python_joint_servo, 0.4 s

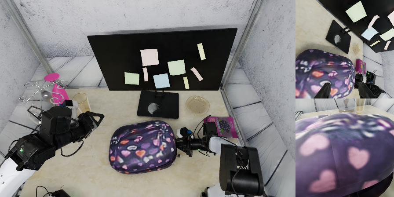R joints -7 89 35 -20 -69 -69, 269 -180 89, 23 91 -35, 96 -26 -5, 10. L joints -33 56 70 -46 -1 -62, 255 140 331, 73 -46 -51, 12 -65 75, 39. Camera -119 -67 888, 65 1 -76, -1 -100 -3
right.servo_j([-0.126, 1.546, 0.616, -0.345, -1.203, -1.196])
right.gripper.move(0.010)
left.servo_j([-0.583, 0.974, 1.228, -0.800, -0.017, -1.082])
left.gripper.move(0.039)

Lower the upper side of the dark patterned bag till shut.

right.servo_j([-0.192, 1.639, 0.680, -0.516, -1.250, -1.458])
right.gripper.move(0.009)
left.servo_j([-0.588, 0.971, 1.238, -0.817, -0.002, -1.065])
left.gripper.move(0.040)
